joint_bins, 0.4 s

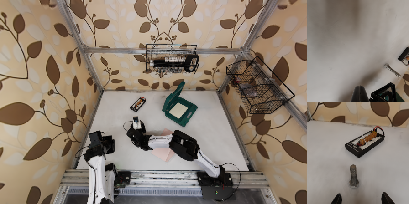R joints 67 140 93 17 53 23, 348 187 74, 94 19 -28, 20 -98 0, 49. L joints 22 38 26 -47 19 -79, 195 327 94, 59 -11 -80, 81 14 57, 0. Camera -125 61 893, 63 1 -77, 1 -100 0

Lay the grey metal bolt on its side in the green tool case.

128 131 132 128 128 126 136 128 128 128 128 128 128 0
